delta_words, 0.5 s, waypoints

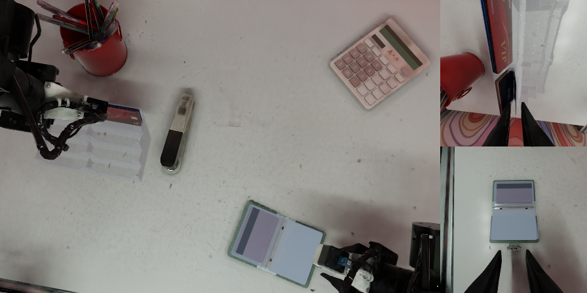R 177 772 -16, -59 77 23, 38 2 92, 38. L -286 692 234, 2 99 12, -18 13 -98, 14. Camera 817, -1 97 24, 100 1 0

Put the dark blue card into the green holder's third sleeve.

R open 1 L down 2 tipaway 1 ccw 1 open 1
